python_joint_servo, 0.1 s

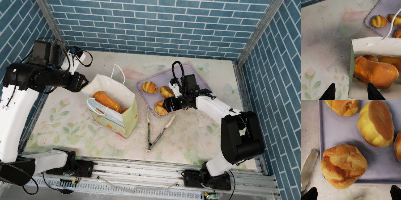R joints 20 91 56 -26 -15 -3, 335 -136 87, 34 40 -85, 49 -85 -21, 93. L joints -7 68 87 -72 9 11, 269 243 315, 57 -23 -79, -37 -93 0, 44. Camera -154 -47 884, 53 2 -85, 8 -100 2
right.servo_j([0.348, 1.589, 0.978, -0.456, -0.263, -0.052])
right.gripper.move(0.093)
left.servo_j([-0.125, 1.181, 1.521, -1.255, 0.156, 0.189])
left.gripper.move(0.044)

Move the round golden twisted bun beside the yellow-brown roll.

right.servo_j([0.367, 1.584, 0.957, -0.430, -0.301, -0.051])
left.gripper.move(0.045)
